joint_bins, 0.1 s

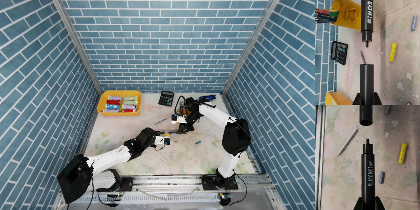R joints 22 107 88 -76 -35 -64, 268 -90 133, -29 51 -81, 94 1 -33, 14. L joints -49 70 33 3 -10 60, 259 51 133, 67 -50 -55, -64 -1 -77, 14. Camera -126 64 883, 64 -1 -77, -2 -100 0

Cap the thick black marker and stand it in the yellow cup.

128 128 128 128 128 128 0 128 128 128 128 128 128 0
